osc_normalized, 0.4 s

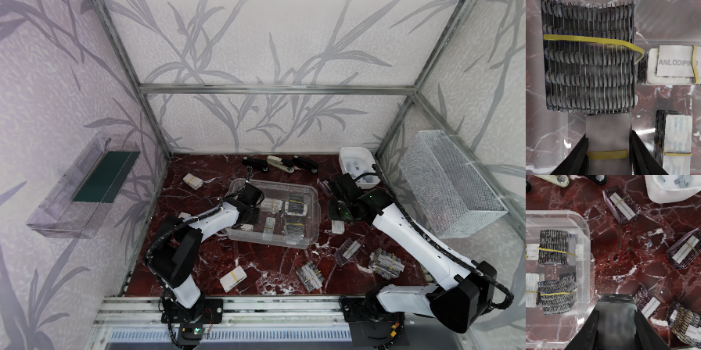R 278 -200 187, 46 -6 -88, -14 -99 0, 32. L 331 125 55, 41 -9 -91, -15 -99 3, 44. Camera -120 76 883, 63 -1 -77, -1 -100 1

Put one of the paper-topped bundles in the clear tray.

[0.000, 0.000, 0.000, 0.000, 0.000, 0.000, 0.53, -0.021, 0.012, -0.078, 0.012, 0.028, -0.001, 1.00]
